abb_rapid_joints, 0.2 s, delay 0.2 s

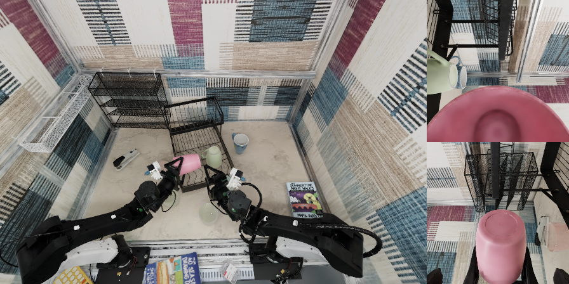R joints 60 63 21 43 27 89, 241 -43 234, 84 55 1, 0 1 -100, 91. L joints -48 68 24 45 -18 -90, 288 62 230, 86 -50 -1, 1 0 100, 77. Camera -116 -62 882, 63 -1 -78, -3 -100 -1
T_ROB_R: MoveAbsJ [60.4,62.9,21.3,42.9,26.6,89.0], vmax, fine, tool0;
T_ROB_R: g_MoveTo 90.9;
T_ROB_L: MoveAbsJ [-48.2,67.8,23.9,44.6,-18.4,-89.6], vmax, fine, tool0;
T_ROB_L: g_MoveTo 77.0;

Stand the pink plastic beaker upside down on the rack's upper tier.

T_ROB_R: MoveAbsJ [59.5,65.4,22.7,44.3,25.6,88.9], vmax, fine, tool0;
T_ROB_L: MoveAbsJ [-48.2,67.7,24.2,44.6,-18.4,-89.6], vmax, fine, tool0;
T_ROB_L: g_MoveTo 35.3;
